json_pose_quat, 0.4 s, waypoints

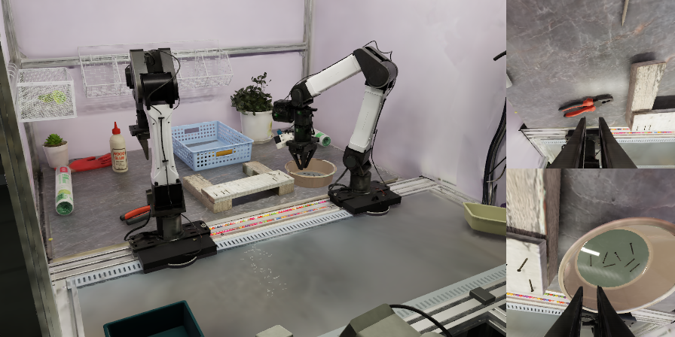R 170 -201 69, -4 -2 -100, 33 -94 1, 20. L 281 274 147, -1 0 -100, -3 -100 0, 20. Camera -931 530 587, 83 -41 -38, -44 -90 0
{"right": {"position": [0.170, -0.201, 0.069], "rotation": [0.008, 0.985, 0.169, -0.021], "gripper": 0.020}, "left": {"position": [0.281, 0.274, 0.147], "rotation": [0.001, -1.000, 0.013, 0.005], "gripper": 0.020}}

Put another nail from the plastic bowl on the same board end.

{"right": {"position": [0.174, -0.201, 0.034], "rotation": [0.004, 0.983, 0.185, -0.003]}, "left": {"rotation": [0.001, -1.000, 0.013, 0.006]}}
